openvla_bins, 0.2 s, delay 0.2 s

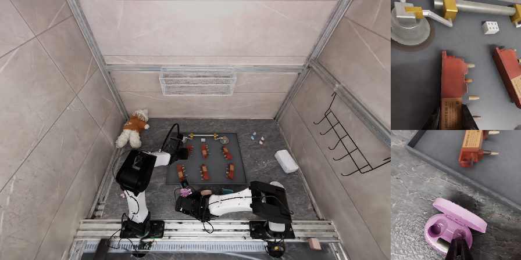R -34 356 834, -29 9 95, 87 -40 30, 6. L -62 145 1010, 39 6 92, 92 -4 -39, 23. Camera 902, 1 -64 -77

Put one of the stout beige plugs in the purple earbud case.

128 128 129 129 128 128 0 128 128 128 128 128 128 49
